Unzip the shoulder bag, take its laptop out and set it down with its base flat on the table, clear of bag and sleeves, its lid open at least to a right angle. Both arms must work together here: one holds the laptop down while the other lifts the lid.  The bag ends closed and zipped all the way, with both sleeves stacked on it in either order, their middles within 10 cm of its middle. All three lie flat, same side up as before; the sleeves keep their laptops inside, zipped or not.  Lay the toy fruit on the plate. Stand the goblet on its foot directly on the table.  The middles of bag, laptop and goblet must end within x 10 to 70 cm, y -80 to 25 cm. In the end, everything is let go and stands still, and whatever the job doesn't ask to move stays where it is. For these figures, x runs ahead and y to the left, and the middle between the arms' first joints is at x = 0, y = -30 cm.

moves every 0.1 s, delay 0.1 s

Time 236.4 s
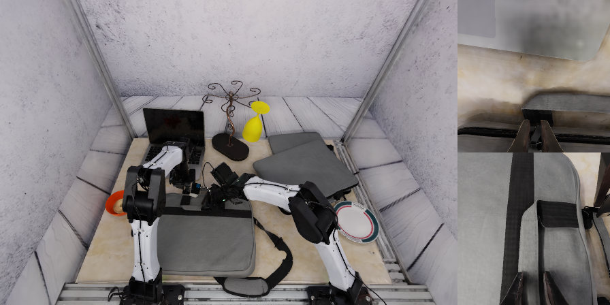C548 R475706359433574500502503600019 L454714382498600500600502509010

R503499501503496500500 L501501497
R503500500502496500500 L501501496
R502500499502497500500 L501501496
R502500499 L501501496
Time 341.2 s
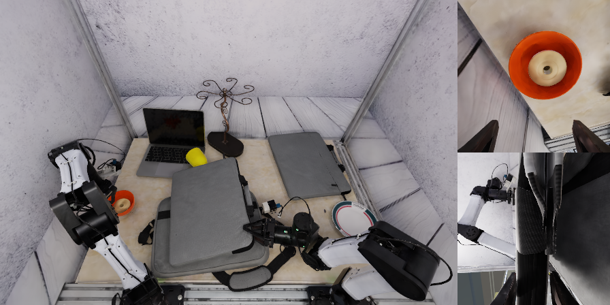C548 R514687326403513521514599505032 L383690357499600500591501459075

R510554481486496482490
R510553481486496482490
R511553481486497483490
R512553481486497483490
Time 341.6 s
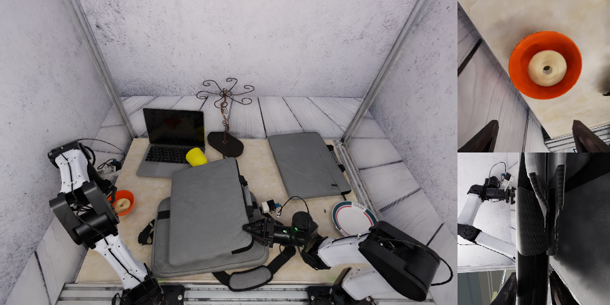C548 R514687326403514520516599505031 L383690357499600500591501459075

R512552481486497484490
R512552481486497484490
R512551481486497484490
R511550482486497484490
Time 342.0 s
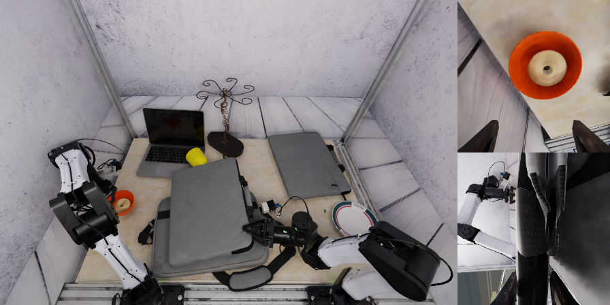C548 R514688326403515520517598505031 L383690357499600500591501459075

R510545484486498486490
R509540486486498487490
R508535489487499488490
R508533489487499489490
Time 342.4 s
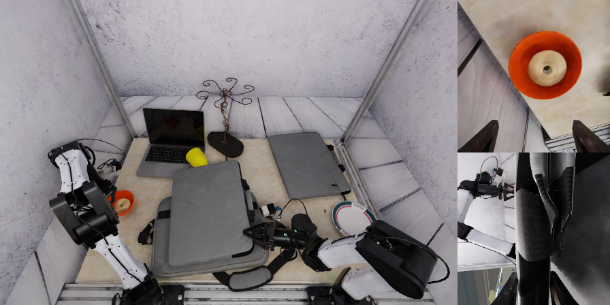C548 R515691324403518518520598505031 L383690357499600500591501459075

R507532490488500489490
R507531491488500489490
R506529493488500490490
R505526495490500491490
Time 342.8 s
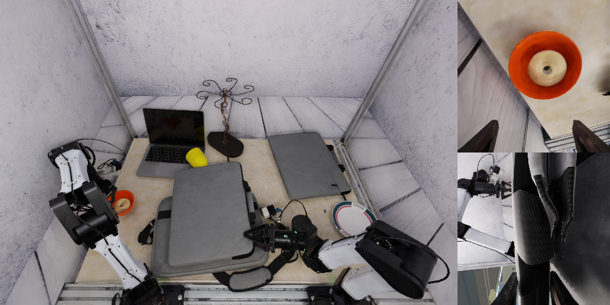C548 R515693323403520517521598503031 L383690357499600500591501459075

R505524496490501491490
R505523497491501491490
R505522497491501492490
R505521497491501492490
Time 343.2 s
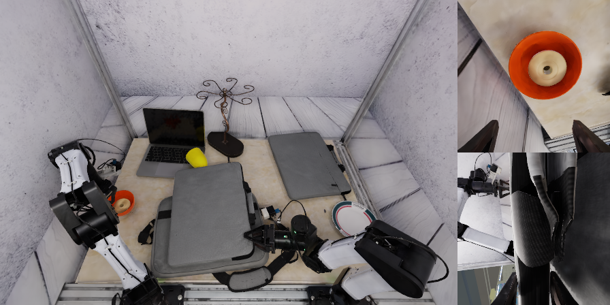C548 R515694322403521516521598502031 L383690357499600500591501459075

R505521497492501492490
R505520497492501492490
R505520497492501492490
R505520497492501492490
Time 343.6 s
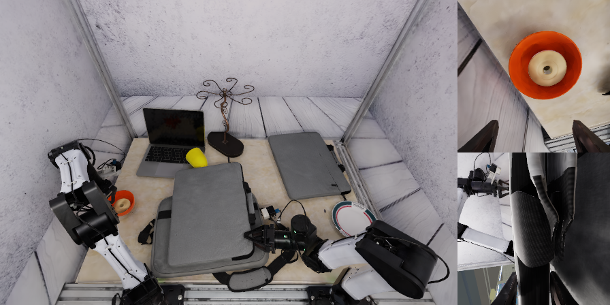C548 R515694322404521516522598502031 L383690357499600500591501459075

R505520497492501493490
R505520497493501493490
R505518497493501494490
R505516497493501494490
